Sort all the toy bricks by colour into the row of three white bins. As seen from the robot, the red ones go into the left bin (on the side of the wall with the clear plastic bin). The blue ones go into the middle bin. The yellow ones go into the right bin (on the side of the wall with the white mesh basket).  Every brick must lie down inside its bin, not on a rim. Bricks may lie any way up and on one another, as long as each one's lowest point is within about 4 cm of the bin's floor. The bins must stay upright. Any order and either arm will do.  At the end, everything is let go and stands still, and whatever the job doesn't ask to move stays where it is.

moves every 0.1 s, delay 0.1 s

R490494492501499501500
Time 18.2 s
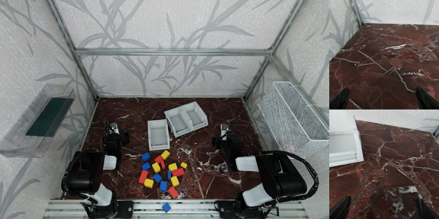C550 R586708374503547588599488503094 L429705374474540588597506525093

R481489484
R463487467499496502500
R452489455496496504500
R448495446491496506500
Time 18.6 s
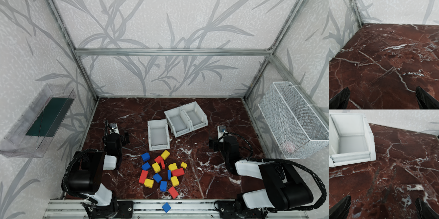C550 R576704368497546589599489509094 L429705374474540588597506525093

R451502442487497506500
R456506441484499506500
R458508442482499505500
R459507445481500503500
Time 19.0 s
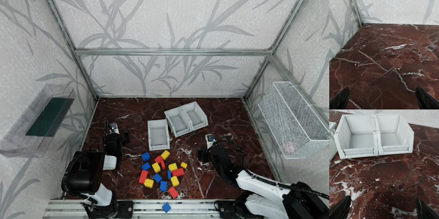C550 R555701350481552583597497524094 L429705374474540588597506525093

R459504448481500502500
R459500448481500502500
R460499449481499501500
R459498449482498500460
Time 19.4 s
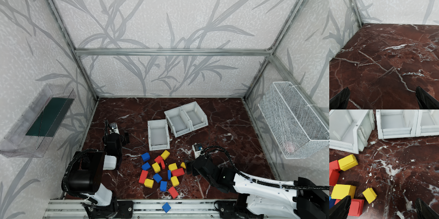C550 R534701329469567567593508535094 L429705374474540588597506525093

R458497449482498499460
R461501453484498497476
R463505456485497496500
R478513470488499494500
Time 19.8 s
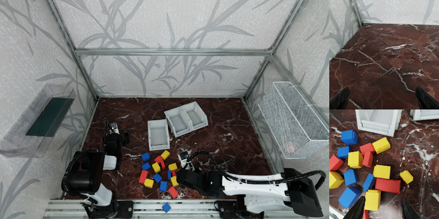C550 R519700316465576555591512540053 L429705374474540588597506525093

R490518481492501492500
R500514492495502494500
R502506495497502496500
R501499497
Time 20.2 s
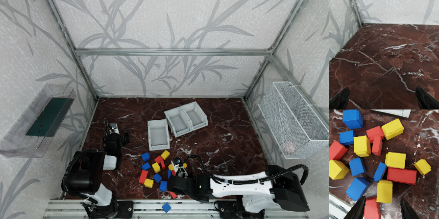C550 R515705310470582548591510540052 L429705374474540588597506525093

R500497499
R499497499
R499497499
R499498499
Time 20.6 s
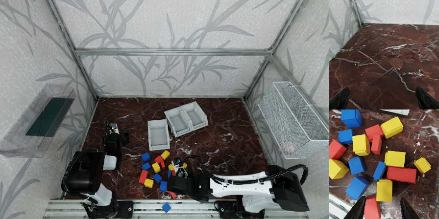C550 R515705310470583547591510539052 L429705374474540588597506525093

hold
hold
hold
hold
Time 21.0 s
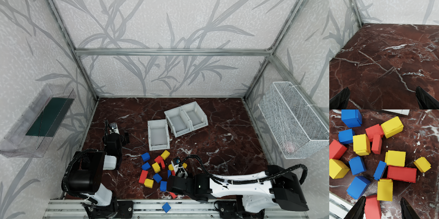C550 R515705309471583547592510539052 L429705374474540588597506525093

hold
hold
R498509501501500498500
R495518501500500496500
R495528502500500494500
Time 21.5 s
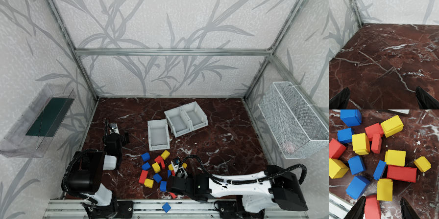C550 R515706309473584547592508539052 L429705374474540588597506525093

R495531502500500494500
R495525503500500496500
R495519503501500498500
R496509503
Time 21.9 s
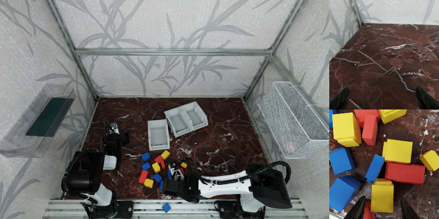C550 R515717309481587545592499539052 L429705374474540588597506525093

R496503503
R498500502
R499500502
R500501502
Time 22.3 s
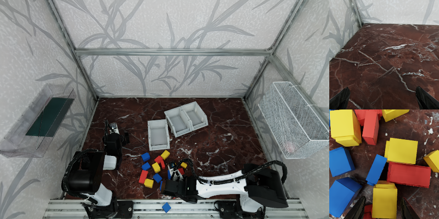C550 R514718309481587545592500539052 L429705374474540588597506525093

R500501502
R501501502
R502501502
R503502501
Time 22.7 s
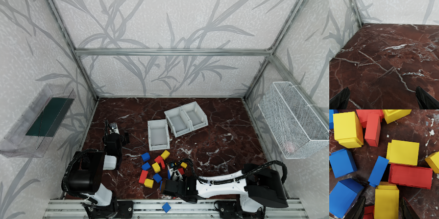C550 R513717309479586546592501539052 L429705374474540588597506525093

R503502501
R504502500
R503502500
R503502500
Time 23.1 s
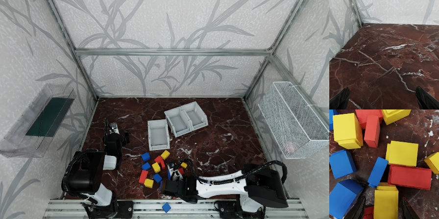C550 R514718309480586547592501539052 L429705374474540588597506525093

hold
hold
hold
hold
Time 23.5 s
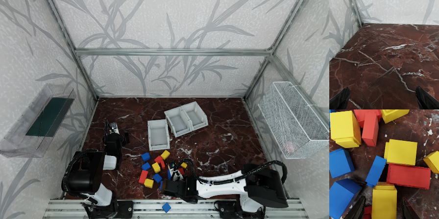C550 R514718309480586547592500539052 L429705374474540588597506525093

R500500500499500500460
R500500500499500500460
R500500500500500500467
R500500500499500500470
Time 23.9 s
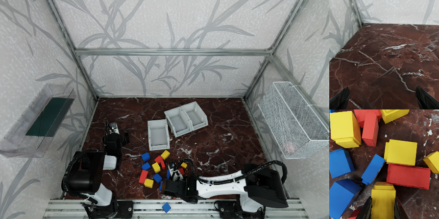C550 R514718309480586547592500539031 L429705374474540588597506525093

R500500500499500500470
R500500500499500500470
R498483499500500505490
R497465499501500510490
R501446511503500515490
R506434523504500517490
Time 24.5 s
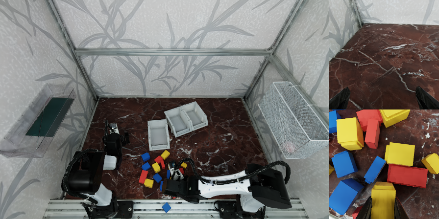C550 R514713310476585547592504540031 L429705374474540588597506525093

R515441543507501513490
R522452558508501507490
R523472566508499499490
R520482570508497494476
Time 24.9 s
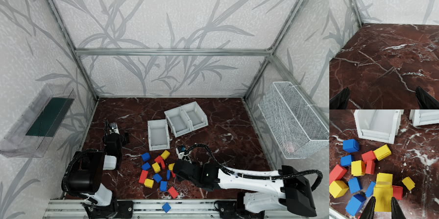C550 R519696325468577555593514534013 L429705374474540588597506525093

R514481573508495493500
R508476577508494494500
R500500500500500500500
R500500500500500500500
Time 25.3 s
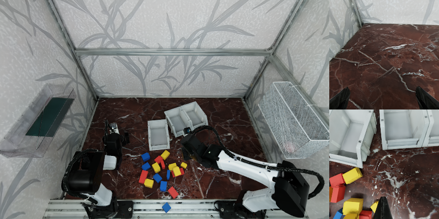C550 R530694348479578559595502530000 L429705374474540588597506525093

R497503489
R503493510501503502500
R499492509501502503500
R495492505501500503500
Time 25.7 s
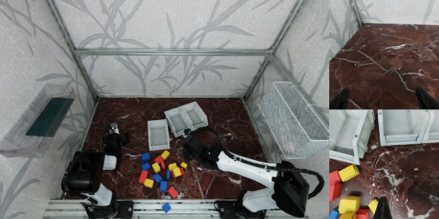C550 R530697345480579558595501531000 L429705374474540588597506525093

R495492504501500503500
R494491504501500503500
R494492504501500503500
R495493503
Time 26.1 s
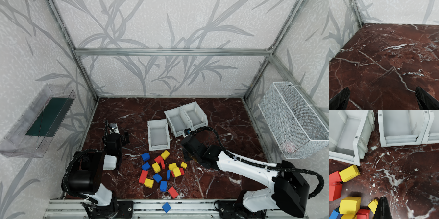C550 R530695345479579558595502531000 L429705374474540588597506525093

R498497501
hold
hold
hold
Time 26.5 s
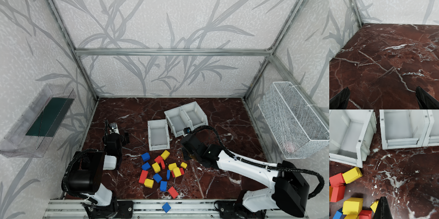C550 R529695346479578558595503531000 L429705374474540588597506525093

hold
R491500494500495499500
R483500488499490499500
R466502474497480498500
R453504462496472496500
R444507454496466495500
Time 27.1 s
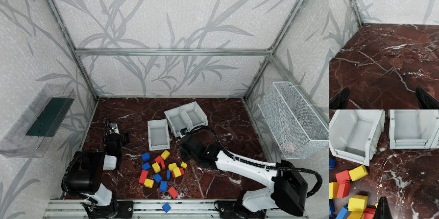C550 R523694342473579555591503541000 L429705374474540588597506525093

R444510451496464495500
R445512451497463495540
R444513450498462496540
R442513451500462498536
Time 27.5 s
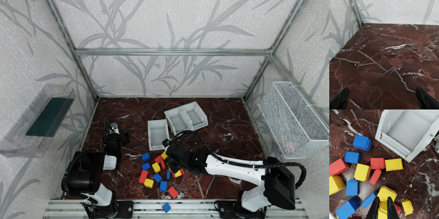C550 R504698326459584537568501573039 L429705374474540588597506525093

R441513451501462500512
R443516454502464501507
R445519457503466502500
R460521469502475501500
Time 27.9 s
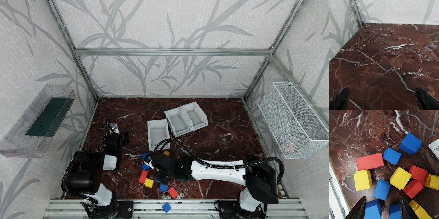C550 R487705313451585520538500592050 L429705374474540588597506525093

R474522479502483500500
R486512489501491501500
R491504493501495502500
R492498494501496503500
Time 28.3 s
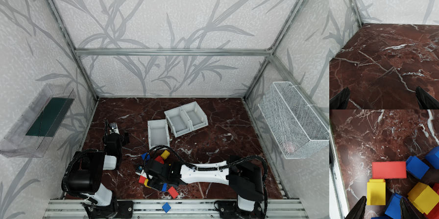C550 R482711309451586515528499596050 L429705374474540588597506525093

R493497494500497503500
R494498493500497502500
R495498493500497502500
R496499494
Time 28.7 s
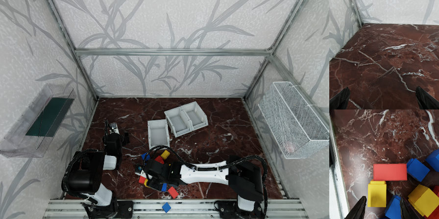C550 R481711309450585515526499597050 L429705374474540588597506525093

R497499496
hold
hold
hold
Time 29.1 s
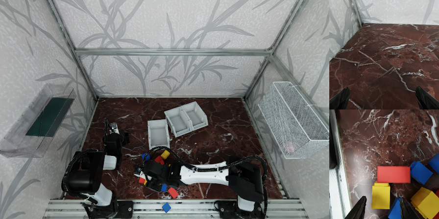C550 R480710308449585514524499597050 L429705374474540588597506525093

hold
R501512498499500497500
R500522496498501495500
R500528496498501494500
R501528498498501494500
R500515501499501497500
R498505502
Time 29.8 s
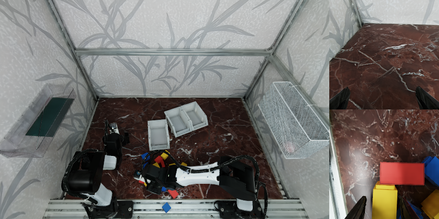C550 R481720306455588512523499597050 L429705374474540588597506525093

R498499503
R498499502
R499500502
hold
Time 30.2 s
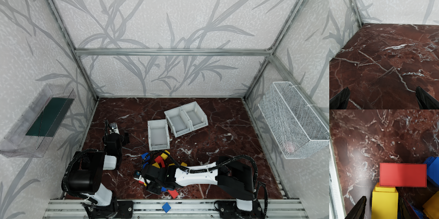C550 R480719306454588512523499597050 L429705374474540588597506525093

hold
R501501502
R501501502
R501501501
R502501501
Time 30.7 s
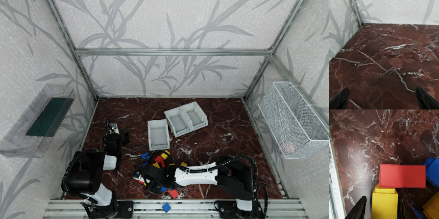C550 R480719306454588512524499597050 L429705374474540588597506525093

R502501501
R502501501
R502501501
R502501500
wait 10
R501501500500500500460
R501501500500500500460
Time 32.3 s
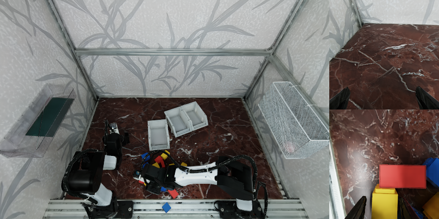C550 R480719306454588512524499597041 L429705374474540588597506525093

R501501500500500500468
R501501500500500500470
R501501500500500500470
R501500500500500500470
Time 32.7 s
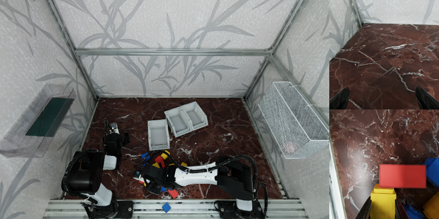C550 R480719306454588512524499597031 L429705374474540588597506525093

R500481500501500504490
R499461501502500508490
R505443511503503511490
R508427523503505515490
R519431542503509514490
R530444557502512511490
